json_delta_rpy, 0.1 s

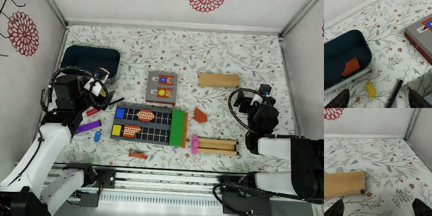R 365 -335 93, 94 -15 -30, -13 -99 7, 92. L 331 267 141, 73 -27 -62, -48 -85 -20, 78. Camera 25 37 800, 34 0 -94, 5 -100 2

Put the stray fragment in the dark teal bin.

{"left": {"position": {"x": -4.4, "y": -9.1, "z": -1.7}, "rotation": {"roll": 1.1, "pitch": 1.4, "yaw": -3.4}, "grip": 0.79}}
